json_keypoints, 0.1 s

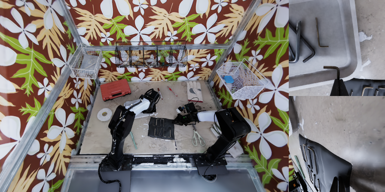R 275 -120 17, 13 68 -72, -11 -71 -69, 0. L 361 69 64, 27 -4 -96, -3 -100 3, 3. Camera -118 114 892, 61 -1 -79, -5 -100 -2
{"right": {"points": [260.1, -201.9, 103.4, 276.3, -113.0, 23.8, 274.1, -127.2, 10.0]}, "left": {"points": [329.2, 73.6, 179.2, 360.8, 57.3, 64.0, 361.5, 79.9, 63.2]}}

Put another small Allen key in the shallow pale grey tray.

{"right": {"points": [255.6, -204.7, 86.3, 269.3, -121.5, 0.3, 266.4, -136.6, -12.5]}, "left": {"points": [391.4, 97.9, 185.6, 422.4, 84.6, 70.1, 422.6, 104.6, 69.5]}}
